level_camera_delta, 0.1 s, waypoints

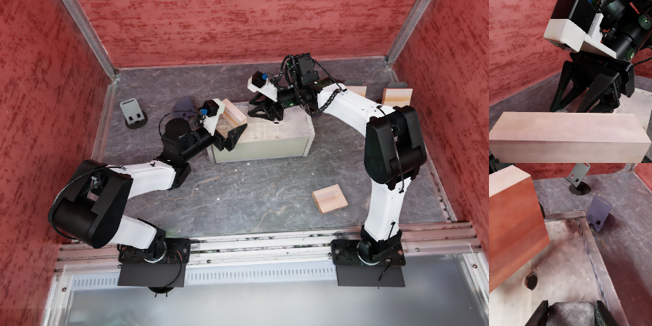R 18 675 535, -85 51 10, 11 -1 99, 36. L -41 643 477, 74 6 67, 67 2 -74, 86. Camera 845, -1 89 46, 100 1 0

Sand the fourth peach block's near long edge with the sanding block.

R503519502500501499495 L488506501497479499459
